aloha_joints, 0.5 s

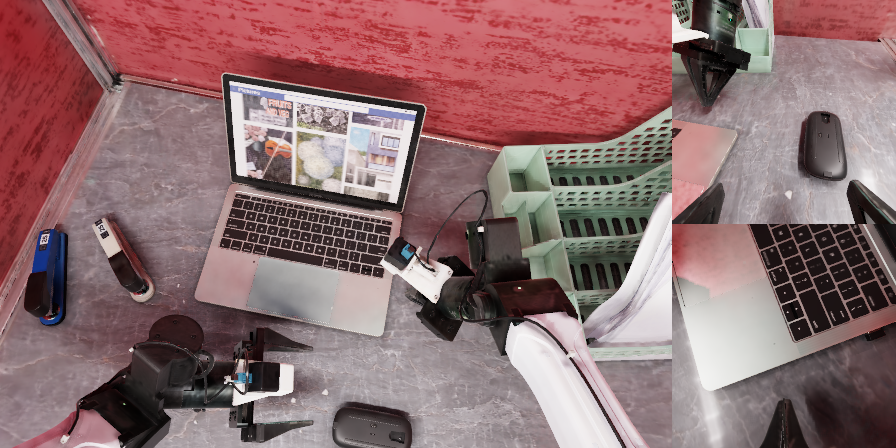R joints 19 129 98 -39 -28 -47, 450 -71 41, 13 53 -84, 95 -31 -4, 1. L joints -21 94 29 33 49 25, 281 57 88, 23 -91 -35, -97 -25 0, 90. Camera 242 -4 761, 38 10 -92, 23 -97 -1
[-0.371, 1.645, 0.509, 0.580, 0.859, 0.443, 0.96, 0.328, 2.249, 1.707, -0.686, -0.486, -0.822, 0.01]

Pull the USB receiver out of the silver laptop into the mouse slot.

[-0.167, 1.610, 0.530, 0.552, 0.911, 0.379, 0.96, 0.381, 2.112, 1.519, -0.473, -0.355, -0.515, 0.00]
